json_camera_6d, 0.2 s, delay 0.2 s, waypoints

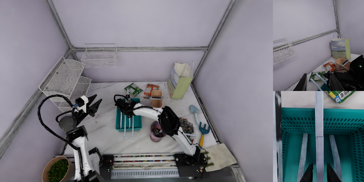R -63 147 939, -4 5 100, 100 -8 5, 24. L -218 41 627, 63 -69 35, 77 60 -22, 34. Camera 877, 0 -65 -76
{"right": {"position": [-0.063, 0.147, 0.939], "rotation": [-0.084, -0.995, 0.045, 0.996, -0.082, 0.047], "gripper": 0.024}, "left": {"position": [-0.218, 0.041, 0.627], "rotation": [0.058, -0.410, -0.910, 0.773, 0.596, -0.219], "gripper": 0.034}}

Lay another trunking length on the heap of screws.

{"right": {"position": [-0.063, 0.148, 0.939], "rotation": [-0.084, -0.996, 0.042, 0.995, -0.082, 0.050], "gripper": 0.008}, "left": {"position": [-0.219, 0.041, 0.627], "rotation": [0.063, -0.401, -0.914, 0.770, 0.602, -0.211], "gripper": 0.046}}
